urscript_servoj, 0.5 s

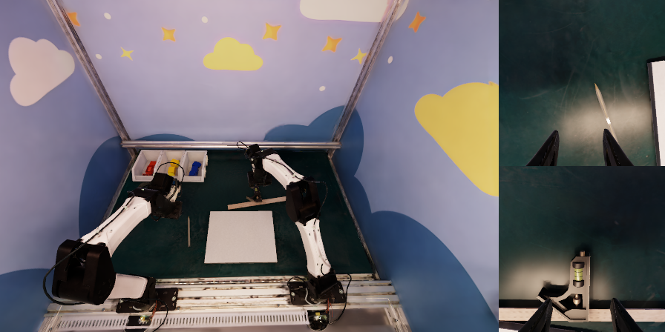R joints 24 133 119 -65 3 15, 453 -115 69, 17 2 -99, 14 -99 0, 54. L joints -11 79 57 -47 0 -1, 293 246 109, 33 -6 -94, -18 -98 0, 43. Camera -156 -26 891, 67 -5 -74, -4 -100 3
servoj([0.4223, 2.3185, 2.0732, -1.1348, 0.0506, 0.2694]) # right
rq_move(113) # right
servoj([-0.1909, 1.3846, 0.9871, -0.8205, 0.0053, -0.0149]) # left
rq_move(142) # left

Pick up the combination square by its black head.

servoj([0.4301, 2.3137, 1.9820, -1.0391, 0.0553, 0.2767]) # right
servoj([-0.1909, 1.3846, 0.9860, -0.8217, 0.0048, -0.0150]) # left
rq_move(141) # left
